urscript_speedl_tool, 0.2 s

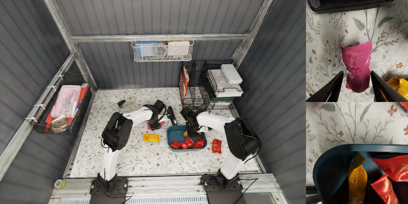R 239 842 406, 13 99 11, 6 10 -99, 22. L -5 846 485, 7 97 24, 29 21 -93, 62. Camera 879, -2 78 63, 100 2 0

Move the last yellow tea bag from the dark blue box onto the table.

speedl(in_tool([0.007, -0.008, -0.046, 0.01, 0.02, 0.00]), a=5) # right
rq_move(255) # right
speedl(in_tool([-0.003, 0.001, 0.000, -0.02, 0.00, -0.01]), a=5) # left
rq_move(74) # left
